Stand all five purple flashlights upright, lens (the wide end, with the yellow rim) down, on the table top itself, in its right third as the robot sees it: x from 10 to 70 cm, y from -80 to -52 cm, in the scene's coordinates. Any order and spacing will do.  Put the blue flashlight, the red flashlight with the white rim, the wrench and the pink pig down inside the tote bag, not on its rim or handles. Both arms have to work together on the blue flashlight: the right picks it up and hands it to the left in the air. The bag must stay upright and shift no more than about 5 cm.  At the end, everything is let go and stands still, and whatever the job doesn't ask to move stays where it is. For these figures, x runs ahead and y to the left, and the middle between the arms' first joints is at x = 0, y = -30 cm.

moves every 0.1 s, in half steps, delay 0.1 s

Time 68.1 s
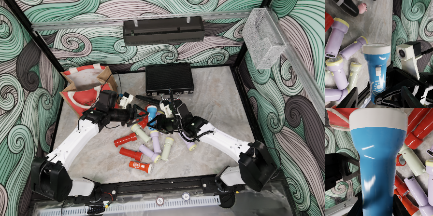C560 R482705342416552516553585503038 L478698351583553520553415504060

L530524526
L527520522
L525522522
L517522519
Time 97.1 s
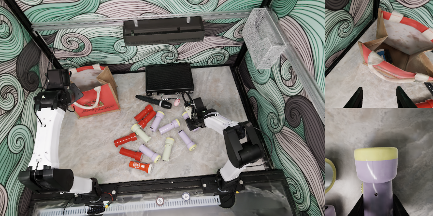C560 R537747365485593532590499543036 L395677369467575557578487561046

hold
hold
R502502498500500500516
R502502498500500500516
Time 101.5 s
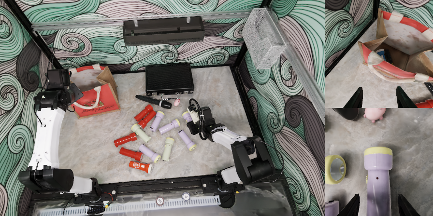C560 R537743364473579555589500545055 L395677369467575557578487561046

R503536492
R503538490
R503530490
R503524492
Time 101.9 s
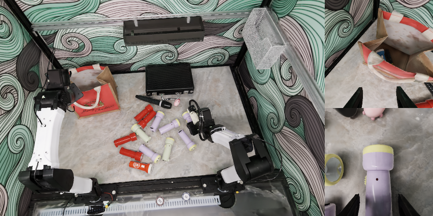C560 R537745364472579555589500545055 L395677369467575557578487561046

R503520492
R503522490
R503522488
R503522488494498498500
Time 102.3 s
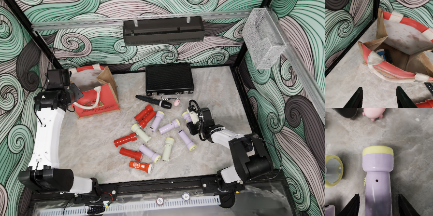C560 R537746365472579555589500545055 L395677369467575557578487561046

R503520488
R502512494
R500504498
hold
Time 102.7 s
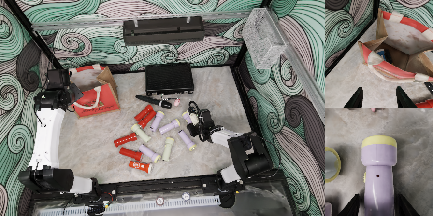C560 R537748363473580553589500546055 L395677369467575557578487561046

hold
hold
R500500500500500500460
R500500500500500500460
R500500500500500500465
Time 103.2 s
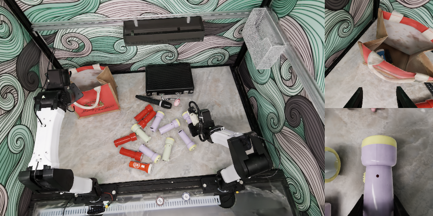C560 R537748363473580553589500546036 L395677369467575557578487561046

R500500500500500500466
R500500500500500500466
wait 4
R500482500
R500468500
R502442498
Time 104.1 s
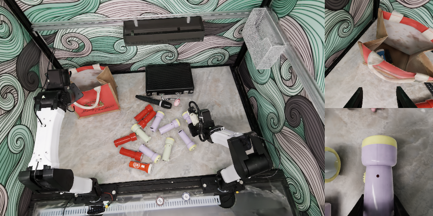C560 R538748363473580553589500546036 L395677369467575557578487561046

R502416502500500498490
R510406503497492488490
R522412498492488475490
R537440485482482465490
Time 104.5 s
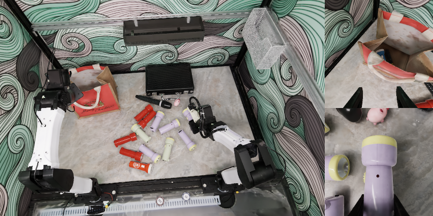C560 R538738364473581552588498548036 L395677369467575557578487561046

R546464471477480456490
R553478466475478452490
R553482466475478452490
R554486470473478452490
